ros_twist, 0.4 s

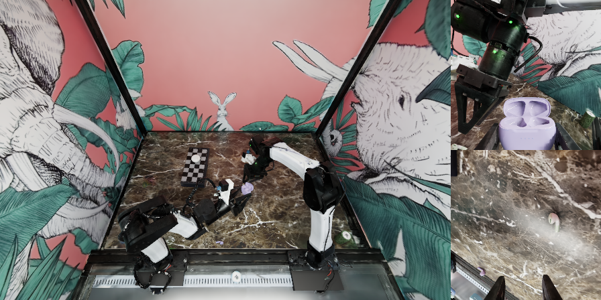R 321 -54 107, -17 40 -90, 28 -86 -43, 33. L 218 -25 194, 56 -83 8, -80 -50 33, 49. Camera -121 62 880, 63 -1 -77, -1 -100 1

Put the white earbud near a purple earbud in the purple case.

right_twist: {linear: {x: 0.025, y: 0.014, z: -0.051}, angular: {x: -0.36, y: -0.17, z: 0.15}}
right_gripper: {position: 0.034}
left_twist: {linear: {x: 0.000, y: 0.000, z: 0.001}, angular: {x: 0.00, y: 0.00, z: 0.00}}
left_gripper: {position: 0.007}
